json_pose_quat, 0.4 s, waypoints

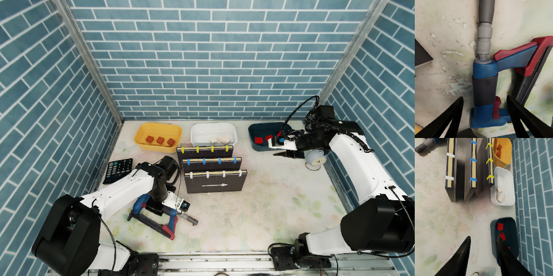R 332 -247 237, 36 55 -75, 90 -2 43, 45. L 201 197 59, -1 1 -100, -91 40 1, 72. Camera -74 39 800, 64 -3 -77, -5 -100 1
{"right": {"position": [0.332, -0.247, 0.237], "rotation": [0.052, -0.621, -0.700, -0.350], "gripper": 0.045}, "left": {"position": [0.201, 0.197, 0.059], "rotation": [0.002, 0.546, -0.838, -0.006], "gripper": 0.072}}

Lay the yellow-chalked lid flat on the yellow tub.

{"right": {"gripper": 0.044}, "left": {"position": [0.304, 0.150, 0.179], "rotation": [0.128, 0.645, -0.744, 0.118], "gripper": 0.044}}
